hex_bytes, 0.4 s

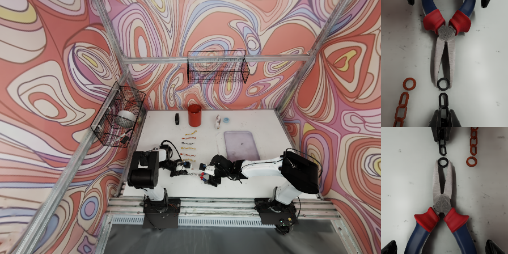R 67 852 307, -59 80 13, 20 -1 98, 83. L -64 866 334, 69 71 -11, -16 0 -99, 9. Camera 880, -3 78 63, 100 4 0

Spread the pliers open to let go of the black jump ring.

94E80A66C7DD88A7E817F800800800800800800EFE
